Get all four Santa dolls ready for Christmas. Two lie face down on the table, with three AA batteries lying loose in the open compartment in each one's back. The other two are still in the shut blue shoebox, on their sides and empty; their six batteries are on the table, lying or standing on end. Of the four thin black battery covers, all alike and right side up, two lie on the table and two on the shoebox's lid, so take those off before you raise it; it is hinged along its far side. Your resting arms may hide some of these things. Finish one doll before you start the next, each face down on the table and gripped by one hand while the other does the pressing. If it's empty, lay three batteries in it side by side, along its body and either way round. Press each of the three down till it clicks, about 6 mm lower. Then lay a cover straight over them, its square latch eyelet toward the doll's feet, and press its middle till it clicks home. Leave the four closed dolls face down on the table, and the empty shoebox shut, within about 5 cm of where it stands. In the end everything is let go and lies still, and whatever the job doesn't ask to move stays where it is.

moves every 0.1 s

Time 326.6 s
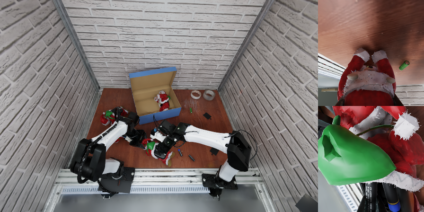C552 R507698313456587478554545571013 L486701325555582483530500595047

R500502498504495501490
R500503497505495501490
R501503497505495500490
R501504497506495500490
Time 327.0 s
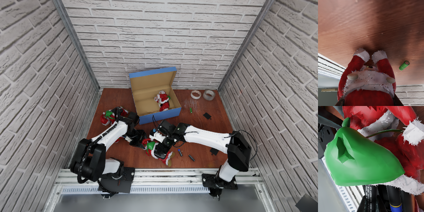C552 R506697313455587479549544575013 L486701325555582483530500595047

R503505497506495500490
R504506498506495500490
R505507498506495499490
R505507498507495499490
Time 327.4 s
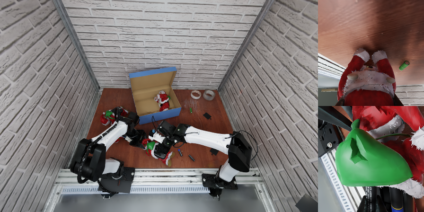C552 R505697313454586480545542579013 L486701325555582483530500595047

R505508497507495499490
R506508497507495499490
R505507498506495499490
R504507499506495499490
